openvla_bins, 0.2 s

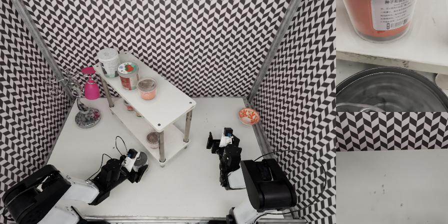R 252 110 890, 3 -64 77, 100 2 -2, 90. L -133 235 871, 56 -25 79, 78 47 -40, 73. Camera 883, -1 -64 -77

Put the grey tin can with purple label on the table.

128 128 128 128 128 128 255 128 132 131 127 128 129 91
